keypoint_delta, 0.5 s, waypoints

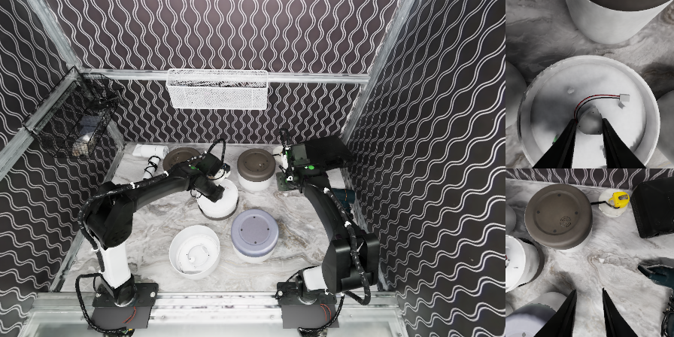R 144 702 499, -9 86 51, 99 1 16, 34. L -125 798 500, 22 93 29, 81 -1 -59, 35. Camera 885, 2 78 62, 100 -3 0

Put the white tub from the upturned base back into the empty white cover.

R500500500504500501496500499 L499501500512501492479500511
